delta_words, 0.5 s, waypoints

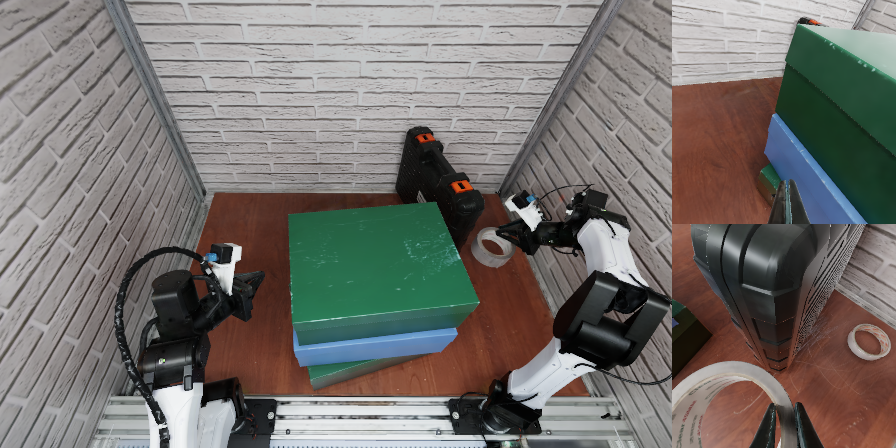R 451 664 519, -55 63 55, 69 -3 72, 16. L -159 593 338, 53 34 78, 85 -25 -47, 0. Camera 883, 1 78 63, 100 -1 0

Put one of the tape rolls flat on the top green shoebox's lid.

R left 57 up 123 near 26 tipnear 2 cw 1 tipleft 2 close 7 L right 0 tipaway 0
